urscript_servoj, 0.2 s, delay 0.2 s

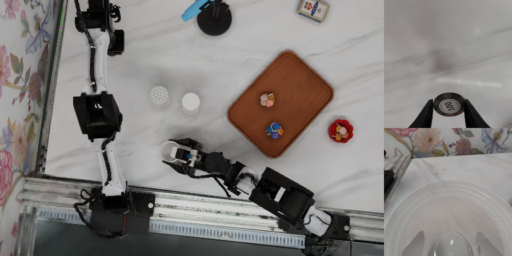R joints 65 127 47 64 -14 -3, 171 176 38, 17 95 -27, 99 -17 0, 63. L joints 10 141 128 -77 1 4, 469 392 54, 0 0 -100, 12 -99 0, 39. Camera 131 116 1333, 9 0 -100, 11 -99 1
servoj([1.1397, 2.2133, 0.8206, 1.1125, -0.2468, -0.0595]) # right
rq_move(82) # right
servoj([0.1807, 2.4692, 2.2341, -1.3448, 0.0138, 0.0629]) # left
rq_move(150) # left

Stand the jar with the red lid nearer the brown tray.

servoj([1.1410, 2.0912, 0.8171, 0.9905, -0.2463, -0.0628]) # right
rq_move(195) # right
rq_move(170) # left
